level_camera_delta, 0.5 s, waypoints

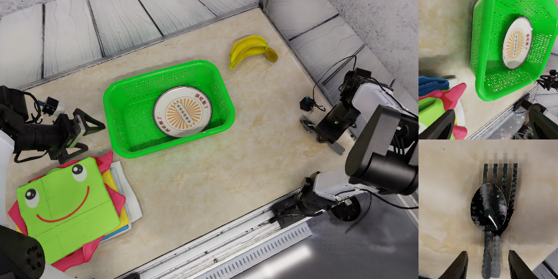R 362 779 335, 0 100 -2, 69 1 73, 45. L -310 641 267, 55 77 31, 67 -63 39, 87. Camera 809, 0 93 38, 100 0 0

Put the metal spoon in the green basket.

R502522503501500500499 L500500500500500500501
